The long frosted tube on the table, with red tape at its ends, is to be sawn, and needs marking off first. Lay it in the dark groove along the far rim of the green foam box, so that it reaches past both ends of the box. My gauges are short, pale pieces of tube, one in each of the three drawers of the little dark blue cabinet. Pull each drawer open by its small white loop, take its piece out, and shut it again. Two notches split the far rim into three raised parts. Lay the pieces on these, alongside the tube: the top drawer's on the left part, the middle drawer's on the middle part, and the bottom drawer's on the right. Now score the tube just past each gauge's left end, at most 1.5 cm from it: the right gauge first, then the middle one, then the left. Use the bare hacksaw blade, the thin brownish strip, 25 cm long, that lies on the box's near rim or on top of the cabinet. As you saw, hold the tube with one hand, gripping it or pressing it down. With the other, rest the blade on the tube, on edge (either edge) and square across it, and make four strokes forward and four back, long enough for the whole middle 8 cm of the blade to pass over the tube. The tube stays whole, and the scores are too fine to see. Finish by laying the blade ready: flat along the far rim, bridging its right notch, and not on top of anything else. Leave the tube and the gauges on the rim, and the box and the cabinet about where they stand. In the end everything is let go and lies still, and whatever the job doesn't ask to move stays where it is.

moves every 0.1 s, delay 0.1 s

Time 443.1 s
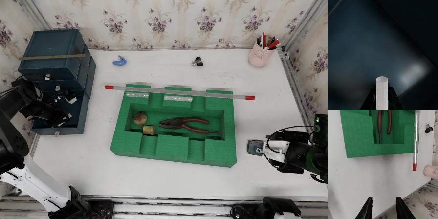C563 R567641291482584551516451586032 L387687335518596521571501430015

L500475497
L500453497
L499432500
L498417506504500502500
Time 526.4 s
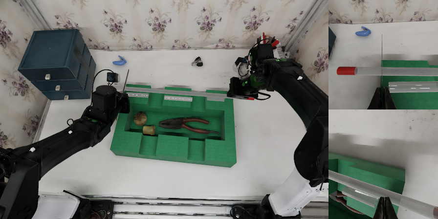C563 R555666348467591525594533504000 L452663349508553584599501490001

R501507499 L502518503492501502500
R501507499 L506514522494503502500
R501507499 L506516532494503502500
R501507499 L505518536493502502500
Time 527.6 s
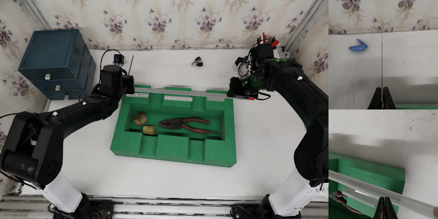C563 R555666348467591525594533504000 L454664368508553584599501489001

R501507499 L495519445490497502500
R501507499 L493520447490498502500
R501507499 L493523447489498503500
R501507499 L492526446488498503500
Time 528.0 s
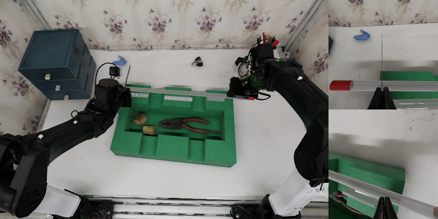C563 R555666348467591525594533504000 L452663354508553584599501490001

R501507499 L493528445487499503500
R501507499 L497514468493499501500
R501507499 L502500491499499500500
R501507499 L502486501
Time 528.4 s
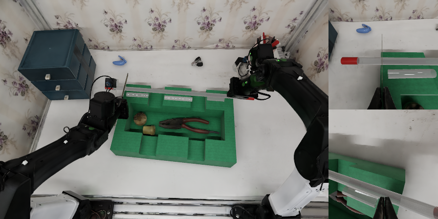C563 R555666348467591526594533504000 L451663345509553584599501489001

R501507499 L502473501499501500500
R501507499 L502474501
R501507499 L503479500
R501507499 L502492498
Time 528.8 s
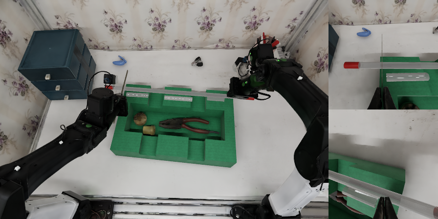C563 R555666348467591526594533504000 L452656345509552585599500489001

R501507499 L501499498497500501500
R501507499 L502497500
R501507499 L502494501
R501507499 L502495501
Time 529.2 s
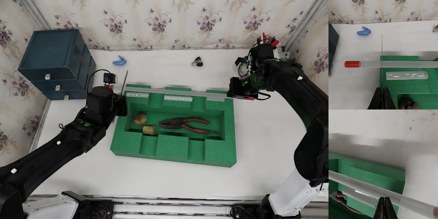C563 R555666348467591526594533504000 L452657345509555583599501489001

R501507499 L501497501
R501507499 L500497501
R501507499 L500497501
R501507499 L500498501
R501507499 L500498501
R501507499 L500498501
R501507499 L500498501
R501507499 L500498501
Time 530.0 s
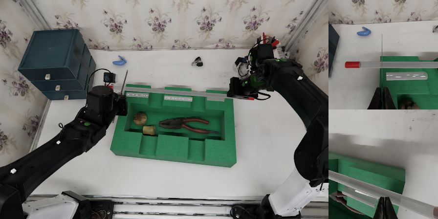C563 R555666348467591526594533504000 L452657345509555583599501489001

R501507499 L500498501
R501507499 L500498501
R501507499
R501507499
R501507499
R501507499
R501507499
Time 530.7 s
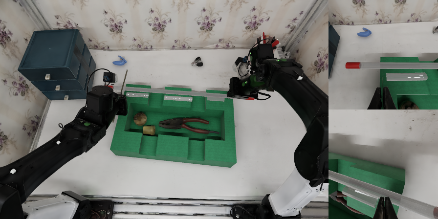C563 R555666348467591526594533504000 L452656345509554584599501489001

R501506499
R501493499 L506498497501507505500
R501479499 L512497494503513509500
R501467493 L518496491504518513500
R501457486 L522498489504522516500
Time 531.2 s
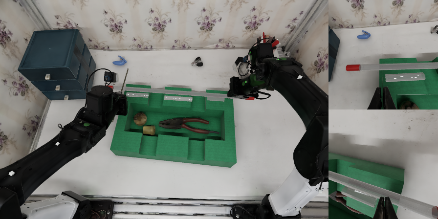C563 R555665348469592525595532503000 L453654345510552585599505485001

R500452478 L522504487503523518500
R500446473 L521508486502524519500
R499451479502499501534 L521509486502524519500
R499460486502499501534 L521508486502524519500
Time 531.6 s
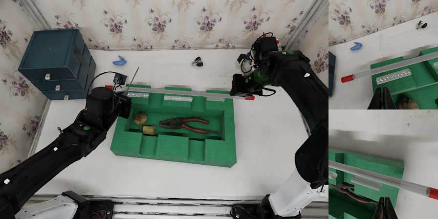C563 R555656344469592523595531503012 L460650342522548585591522464001

R499474490501500501522 L522508485503525519500
R499480492 L522508484503525520500
R499481493 L522509484503525520500
R499481495 L523509484502525520500
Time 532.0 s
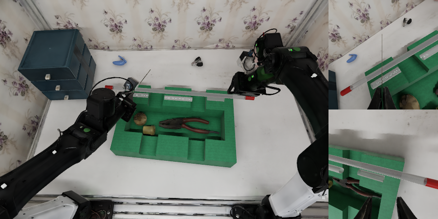C563 R555654342469593521595531502034 L466648340532547583576539449001

R494479492505492503500 L523510484502525519500
R489479489508484504500 L523508484503525519500
R484481486509477506500 L524504485505525517500
R480486484508474507500 L525502486507526516500
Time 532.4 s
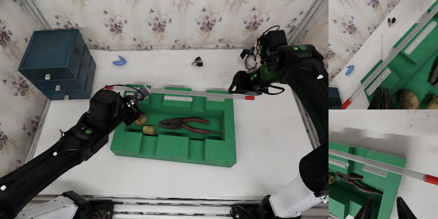C563 R554649341467592523594531510034 L471649336540549578559552438001

R479491483507472507500 L526501486508526515500
R478493481507471508500 L526501486509526515500
R478493480507470508500 L528499487510526513500
R478492480507470508500 L528499488511526512500
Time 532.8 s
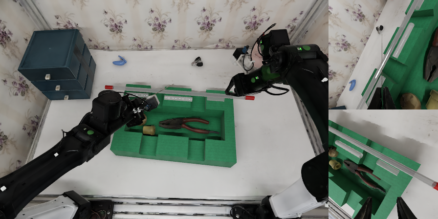C563 R549645337457588521586533538034 L478648333551548571533566432001

R478492480507470508500 L529500489513526510500
R478491480507470509500 L530501489514526509500
R478489480508470509500 L531503489514527508500
R478487481508470510500 L530505489514527507500
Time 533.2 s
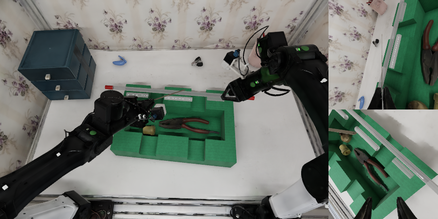C563 R543643332448585513571534562034 L485645330563542565513577438001

R478487482508470510500 L530507489514526506500
R478488482508470510500 L530507488515526505500
R476492482507471509500 L530507486515527504500
R474496482505471509500 L530507486515527504500
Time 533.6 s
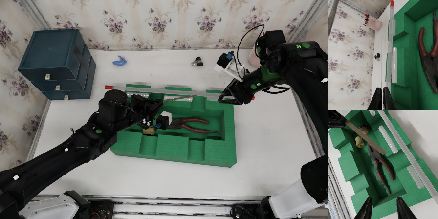C563 R539639328442581508552530580034 L492645329573537558499585447001

R469499483504471509500 L529508485515527504500
R466501484503473509500 L529507485515526504500
R474502487501480508500 L522504488512520502500
R476505491500488507500 L518501490510517501500
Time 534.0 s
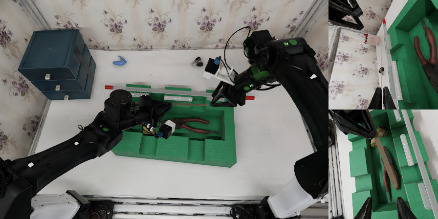C563 R530637324438578497527525593034 L500646327583532546486591462001

R478507496498493505500 L514502491507514501500
R478509498497496505500 L512504492505512502500
R478511499497497504500 L511507493503511502500
R482511501496499504500 L509509493502510502500
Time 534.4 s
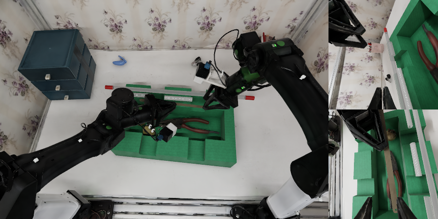C563 R523637323437577494518522596034 L503643325588527539482595473001

R485512501495500504500 L508511494501509502500
R486513500494500503500 L507511493500508502500
R487513500494500503500 L507510494500507502500
R486513499494500503500 L507510494500507501500
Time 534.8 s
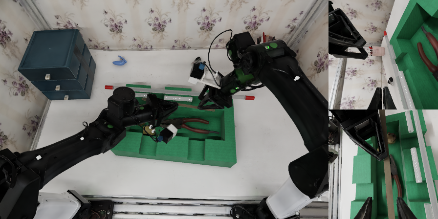C563 R520638323436577494517521596034 L505643325589527536481595477001

R487513499494500503500 L507510494500507501500
R490512499494500503500 L506511495499506501500
R493511499494500503500 L505511495498505502500
R495511499494500502500 L504510495498505502500
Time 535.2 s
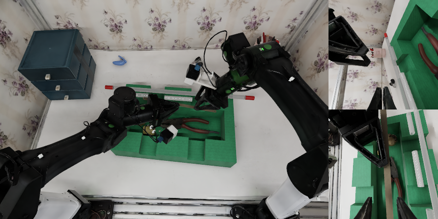C563 R518639323436577494517521596034 L505643325590526535480596479001

R496510499494500502500 L504511495497504502500
R496510499494500502500 L503512495497504502500
R496510499494500502500 L502512496496503502500
R496509498495500502500 L501509497497502501500
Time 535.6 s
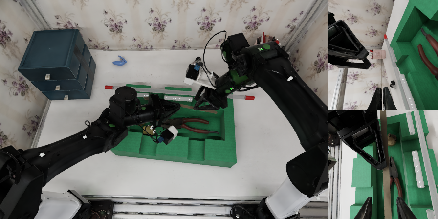C563 R518640323436576493517523596034 L506644324591526533479596480001

R498505498497500502500 L500506497
L500503498
L499503499
L499503499
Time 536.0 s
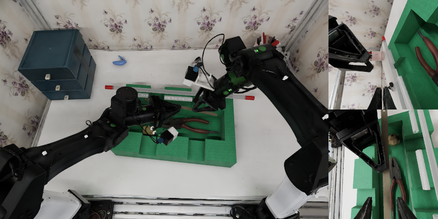C563 R517642323434575490516527595034 L507645324591527531479595479001

L499502500
L499502500
L499502500
hold
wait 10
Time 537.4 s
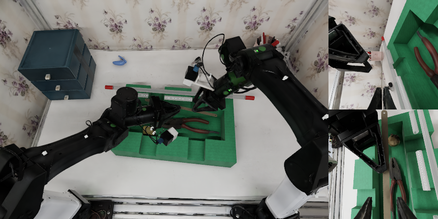C563 R517642323434575490516527595034 L506646323591528531478595478001

hold
R495504501
R492507501501499500500
R490509502
R489509502
R491508503501499500500
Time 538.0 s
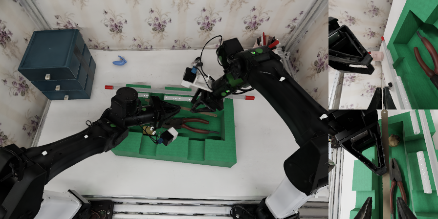C563 R515643323434575490515526595034 L506646323591528531478595478001

R493509503
R495511502
R495513501
R495513500
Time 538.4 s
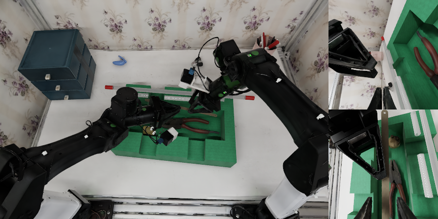C563 R513645323434574490515526596034 L506646323591528531478595478001

R495509501
R496506502
R497503502
R498503502
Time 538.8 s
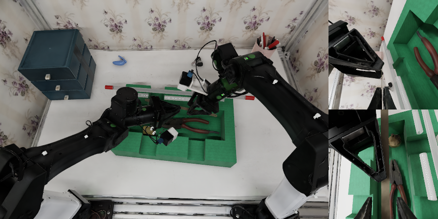C563 R513647323434574490515526596034 L506646323591528531478595478001

R498503501500499499494
R498503501499499499494
R499503501499499499488
R499503501499500499488
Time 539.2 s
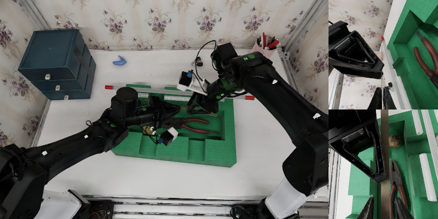C563 R512647323434574490514526595025 L506646323591528531478595478001

R500501501500500500488
R500498501501500500490
R500498501501500500492
R500498501500500500495
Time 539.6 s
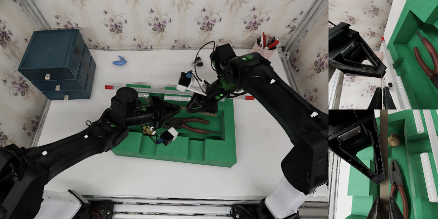C563 R512648323434575489514527595012 L506646323591528531478595478001

hold
hold
R500499501500500500504
hold
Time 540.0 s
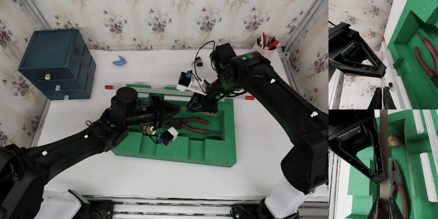C563 R512648323435575489514526595012 L506646323591527531479595478001

hold
hold
hold
L500501500500500501530
L500501500500501501530
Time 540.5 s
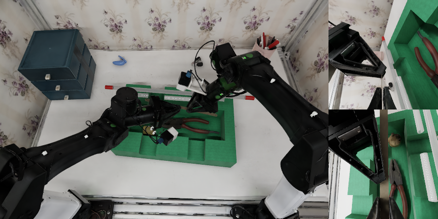C563 R512648323435575489514526595012 L506645323591527531479595478006

L500501500500500501520
hold
hold
L500498500
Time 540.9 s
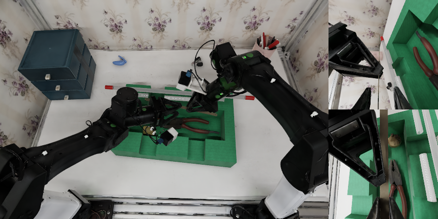C563 R512647323435575489514526595012 L506646323591528531478595478030

L488493493
L476489485501499499500
L471486478
L463482482501495499500
